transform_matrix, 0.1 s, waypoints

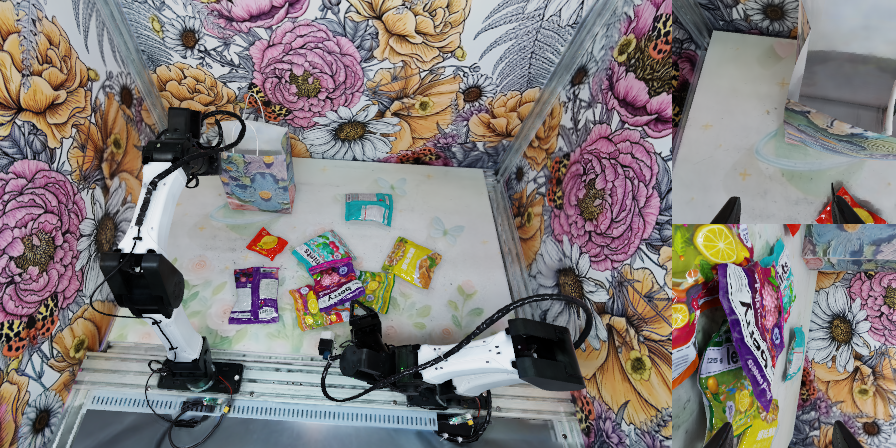R 152 -68 117, 88 31 -36, 33 14 93, 54. L 458 335 284, 63 11 -77, 14 -99 -2, 50. Camera -174 -12 980, 56 1 -83, 5 -100 3
right matrix: -0.342 0.329 0.880 0.152 0.939 0.136 0.315 -0.068 -0.016 0.935 -0.355 0.117; gripper: 0.054
left matrix: 0.766 0.141 0.628 0.458 0.093 -0.990 0.108 0.335 0.637 -0.024 -0.771 0.284; gripper: 0.050

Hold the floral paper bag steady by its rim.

right matrix: -0.347 0.331 0.878 0.152 0.938 0.145 0.316 -0.068 -0.022 0.932 -0.361 0.117; gripper: 0.053
left matrix: 0.737 0.108 0.668 0.484 0.079 -0.994 0.074 0.335 0.672 -0.002 -0.741 0.302; gripper: 0.049
